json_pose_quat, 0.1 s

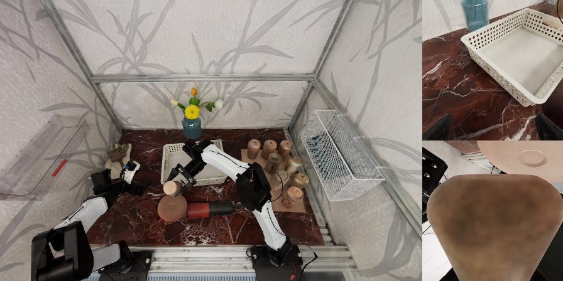R 217 107 225, -64 73 -24, -68 -68 -28, 57. L 328 274 127, 68 -55 -48, -62 -78 1, 95. Camera -91 -45 878, 64 -1 -76, -4 -100 -1
{"right": {"position": [0.217, 0.107, 0.225], "rotation": [0.335, -0.757, 0.217, 0.517], "gripper": 0.057}, "left": {"position": [0.328, 0.274, 0.127], "rotation": [0.174, 0.812, -0.280, 0.481], "gripper": 0.095}}

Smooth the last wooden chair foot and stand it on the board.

{"right": {"position": [0.212, 0.105, 0.255], "rotation": [0.269, -0.686, 0.314, 0.599], "gripper": 0.017}, "left": {"rotation": [0.174, 0.812, -0.281, 0.482]}}
